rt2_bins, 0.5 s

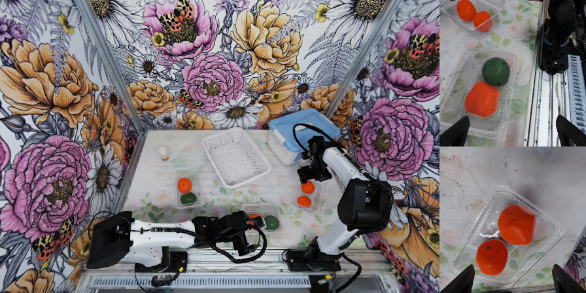R 308 -357 116, -1 -16 -99, 10 -98 16, 80. L 80 -55 130, 17 -77 -61, -98 -20 -1, 93. Camera -120 74 891, 64 0 -77, 0 -100 0

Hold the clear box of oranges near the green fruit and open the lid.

0 129 126 128 126 125 88 39 128 128 128 128 128 128 0
